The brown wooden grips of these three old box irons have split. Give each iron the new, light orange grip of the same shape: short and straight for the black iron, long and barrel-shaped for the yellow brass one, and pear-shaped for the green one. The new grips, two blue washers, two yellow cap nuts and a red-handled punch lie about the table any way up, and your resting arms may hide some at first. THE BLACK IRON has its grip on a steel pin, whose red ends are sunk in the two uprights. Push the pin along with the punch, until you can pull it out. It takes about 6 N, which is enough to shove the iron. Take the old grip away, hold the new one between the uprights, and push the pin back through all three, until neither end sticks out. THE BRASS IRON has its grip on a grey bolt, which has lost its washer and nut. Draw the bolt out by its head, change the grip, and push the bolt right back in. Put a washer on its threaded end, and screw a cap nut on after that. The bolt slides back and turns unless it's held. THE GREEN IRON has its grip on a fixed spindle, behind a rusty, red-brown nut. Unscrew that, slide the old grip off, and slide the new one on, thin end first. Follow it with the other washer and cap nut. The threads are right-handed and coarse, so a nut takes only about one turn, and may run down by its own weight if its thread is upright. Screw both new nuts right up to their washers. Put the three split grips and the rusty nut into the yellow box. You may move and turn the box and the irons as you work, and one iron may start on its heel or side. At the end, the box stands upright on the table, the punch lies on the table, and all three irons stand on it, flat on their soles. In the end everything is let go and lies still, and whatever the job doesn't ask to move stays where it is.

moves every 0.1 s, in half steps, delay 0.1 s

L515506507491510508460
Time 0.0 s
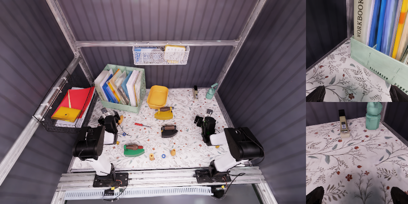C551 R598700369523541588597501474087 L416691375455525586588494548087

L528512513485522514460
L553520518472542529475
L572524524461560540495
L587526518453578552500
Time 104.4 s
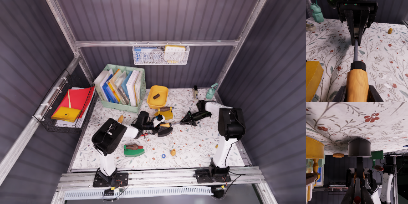C551 R552696354415550485518501402007 L524693350594530518519497402028

R488488490
R488490490496498505493
R490490491496498505493
R490490491496498505493
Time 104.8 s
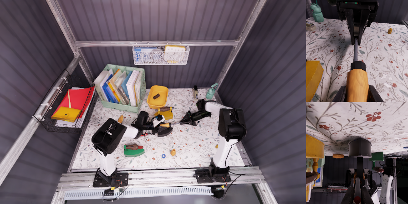C551 R552695354415551486518503402008 L524693350594530517519497402028

R490490491496498505493
R492492491496498505493
R492490491496498505493
R492490491496498505493
R490490491496498505493
R492490491496498505493
R492490491496498505493
R492492491496498505493
R497490491496498505493
R503490490496498505493
R508490494496498505493
R512490495496500505493
R513490498494500505493
R514492502494502505493
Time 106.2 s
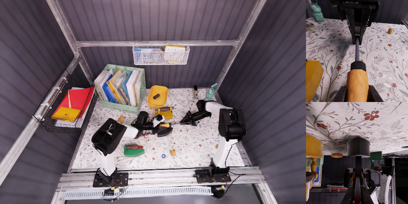C551 R552695353415551485520503402008 L524693350594530517519497402028

R513494504
R513498506
R512498508
R512498510
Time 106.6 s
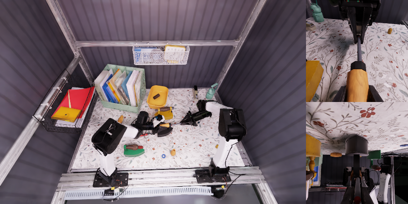C551 R552694352415550484520502402008 L524693350594530517519497402028

R512498510
R512502510
R512506510
R510510509
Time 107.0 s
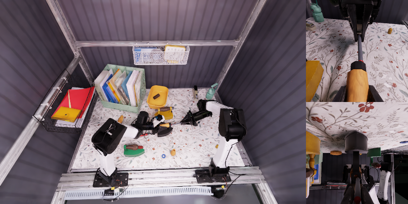C551 R553693352414548483520501402008 L524693350594530518519497402028

R508510509
R506510508
R506510506504500495493
R507508504504500495493
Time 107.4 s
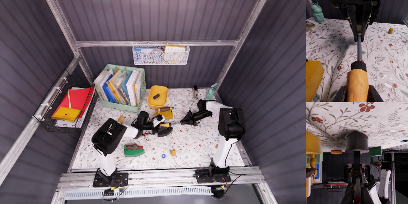C551 R553693353413547483519500402008 L524693350594530518520497402028

R507508504504500495493
R505508504504500495493
R504508501
R502506499
R502504499
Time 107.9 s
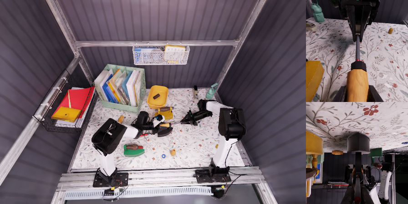C551 R553693354414548484519502402008 L524693350594530518520497402028

R501502496
hold
hold
hold
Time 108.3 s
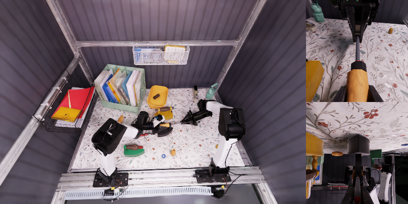C551 R553694354414549484519502402008 L524693350594530518520497402028

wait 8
R496496499
R494494498502498501493
R494490500
R496488501506498502493
R495488503
R495488503
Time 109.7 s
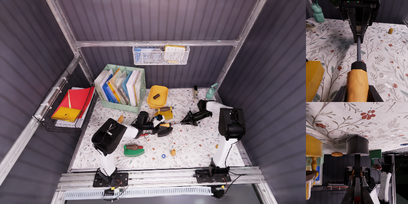C551 R553694353414549484519501402008 L524693350594530518520497402028

R496490501
R496492501
R496492501
R496492501
R498494501
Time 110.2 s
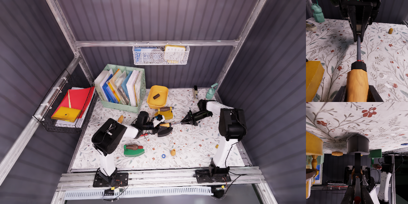C551 R553693353414549485519503402008 L524693350594530518520497402028

R498496501
R498496501
R499496502
R499498502
R499498502
hold
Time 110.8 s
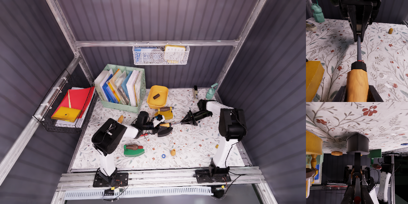C551 R553693353414549484520503402008 L524693350594530518520497402028

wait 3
R498498501
R497498503
R493500502500498500493
R491500503
R489500503501496498493
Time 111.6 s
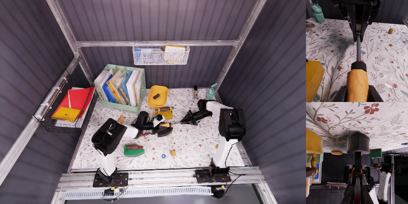C551 R553693353414549484520504402008 L524693350594530518520497402028

R487502502
R485504502498494499493
R482504499498494499493
R482506497498494501493
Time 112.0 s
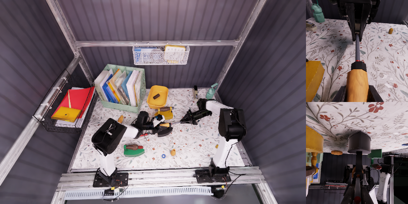C551 R552692354415550484521506402007 L524693350594530518520497402028

R483508495495496503493
R483508495495496503493
R483508495495496503493
R483508495495496503493
R483508495495496503493
R483508495495496503493
R485508493495496503493
